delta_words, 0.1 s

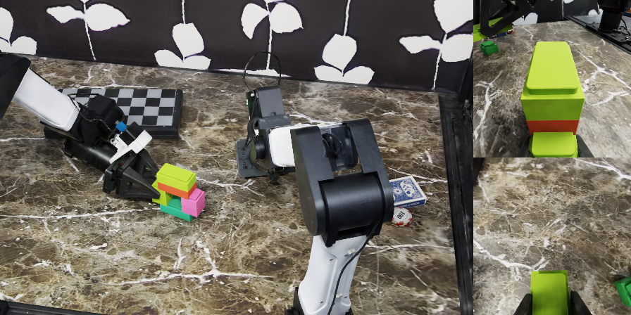R 41 845 924, -10 74 67, 99 0 14, 31. L -149 893 905, 87 25 -43, -44 -1 -90, 31. Camera 937, 0 67 74, 100 0 0

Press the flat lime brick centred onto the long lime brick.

R left 35 up 38 away 3 tipaway 7 ccw 14 tipleft 1 close 31 L right 0 tipaway 0 close 31
